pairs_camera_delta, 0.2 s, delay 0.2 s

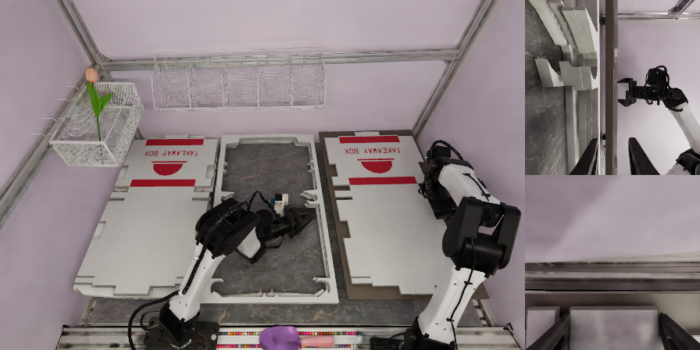R 590 105 909, 53 52 67, 0 79 -61, 80. L 161 134 923, 93 -31 22, -2 -62 -79, 30. Camera 876, -3 -61 -79

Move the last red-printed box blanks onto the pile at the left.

R: position x=-62 y=-6 z=-5 rotation rx=+1.0 ry=-1.3 rz=-0.4 grip=-41 | L: rotation rx=+0.0 ry=+0.1 rz=+0.1 grip=+1
